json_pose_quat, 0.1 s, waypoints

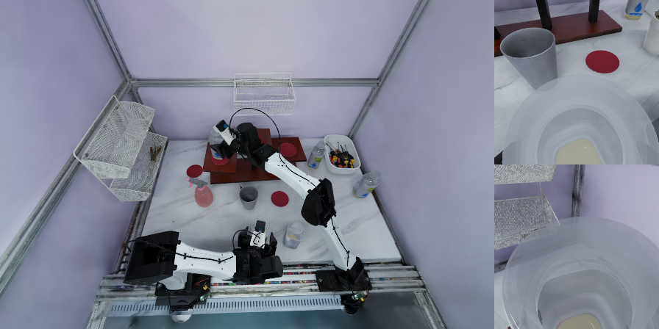R 490 178 271, 55 79 -28, 83 -54 10, 62. L 154 15 110, 86 -22 -46, -26 -97 -2, 91. Camera -117 74 883, 62 -2 -79, -3 -100 1
{"right": {"position": [0.490, 0.178, 0.271], "rotation": [0.251, -0.690, -0.407, -0.544], "gripper": 0.062}, "left": {"position": [0.154, 0.015, 0.110], "rotation": [0.061, 0.846, -0.116, 0.516], "gripper": 0.091}}

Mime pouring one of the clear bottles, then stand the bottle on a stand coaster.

{"right": {"position": [0.486, 0.177, 0.271], "rotation": [0.258, -0.689, -0.409, -0.540], "gripper": 0.022}, "left": {"position": [0.155, 0.014, 0.112], "rotation": [0.062, 0.846, -0.108, 0.518], "gripper": 0.092}}
